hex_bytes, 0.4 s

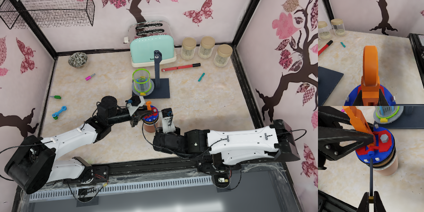R -11 740 264, -47 64 60, 88 34 32, 9. L -53 733 353, 91 26 33, 34 0 -94, 14. Camera 915, -1 89 45, 100 1 0

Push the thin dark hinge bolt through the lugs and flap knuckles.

86C80485F800800800FFF800800800800800800DCC
